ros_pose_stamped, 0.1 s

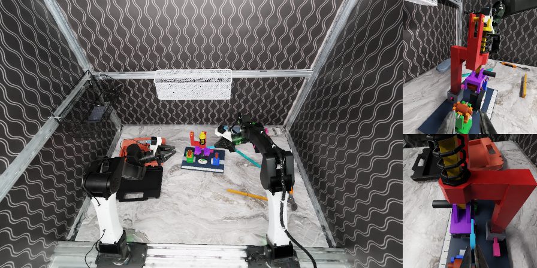R 466 -93 152, 2 88 -48, 100 -4 -4, 5. L 430 133 157, 32 -95 2, -94 -32 9, 28. Camera -82 -44 870, 66 4 -75, 3 -100 -3
right_pose: {position: {x: 0.4663, y: -0.0931, z: 0.1524}, orientation: {x: -0.626, y: -0.589, z: -0.357, w: 0.365}}
right_gripper: {position: 0.0046}
left_pose: {position: {x: 0.4304, y: 0.1330, z: 0.1572}, orientation: {x: 0.589, y: -0.382, z: 0.561, w: 0.440}}
left_gripper: {position: 0.0281}

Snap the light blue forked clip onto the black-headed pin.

right_pose: {position: {x: 0.4653, y: -0.0911, z: 0.1622}, orientation: {x: -0.617, y: -0.588, z: -0.371, w: 0.369}}
right_gripper: {position: 0.0000}
left_pose: {position: {x: 0.4341, y: 0.1198, z: 0.1334}, orientation: {x: 0.581, y: -0.423, z: 0.535, w: 0.445}}
